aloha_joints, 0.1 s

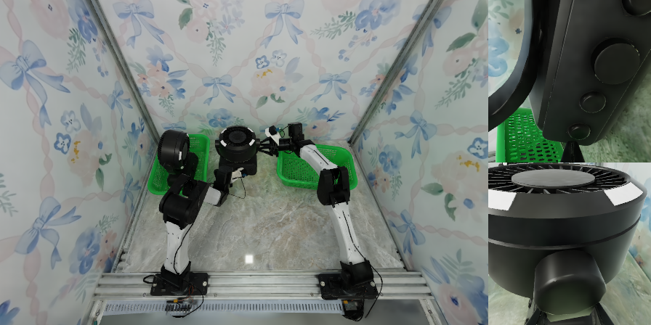R joints 14 154 137 -18 -66 -33, 572 -6 151, 10 97 -23, 99 -10 0, 35. L joints -23 118 53 37 -23 67, 492 174 55, 89 5 -45, -42 -24 -87, 0. Camera -114 76 882, 63 0 -78, 0 -100 0
[-0.393, 2.065, 0.927, 0.647, -0.407, 1.162, 0.00, 0.242, 2.684, 2.393, -0.307, -1.155, -0.575, 0.38]

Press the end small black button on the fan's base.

[-0.383, 2.112, 0.962, 0.643, -0.398, 1.169, 0.00, 0.243, 2.684, 2.387, -0.309, -1.148, -0.576, 0.00]
